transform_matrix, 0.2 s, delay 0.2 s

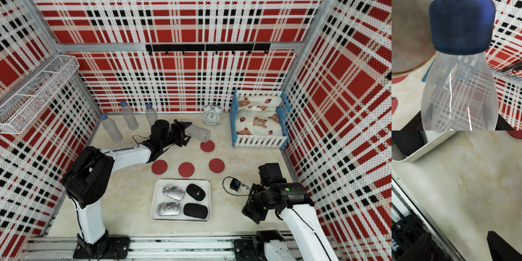R 137 -258 123, 16 22 -96, 85 -53 2, 65. L 473 -20 169, 66 -70 -28, 40 1 92, 57. Camera -49 -60 796, 64 1 -77, 1 -100 0
right matrix: 0.508 0.847 0.156 0.137 0.818 -0.531 0.221 -0.258 0.270 0.015 -0.963 0.123; gripper: 0.065
left matrix: 0.636 0.402 0.659 0.473 0.717 0.008 -0.697 -0.020 -0.286 0.915 -0.283 0.169; gripper: 0.057

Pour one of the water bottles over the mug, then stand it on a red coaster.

right matrix: 0.508 0.847 0.157 0.138 0.818 -0.531 0.221 -0.258 0.270 0.016 -0.963 0.123
left matrix: 0.656 0.369 0.658 0.473 0.700 0.028 -0.714 -0.022 -0.281 0.929 -0.240 0.182; gripper: 0.018
